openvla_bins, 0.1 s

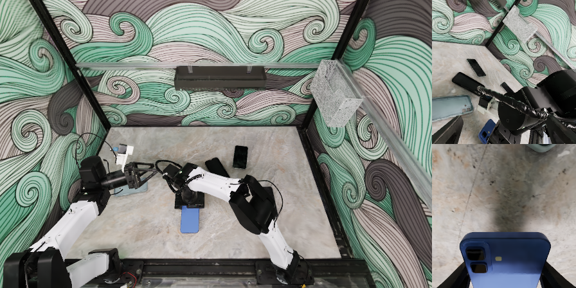R -105 260 865, -5 66 75, 100 0 6, 71. L -230 89 757, 90 -26 34, 38 11 -92, 93. Camera 885, 0 -65 -76

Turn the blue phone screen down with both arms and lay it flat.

128 131 131 129 128 128 159 124 127 127 150 117 130 255
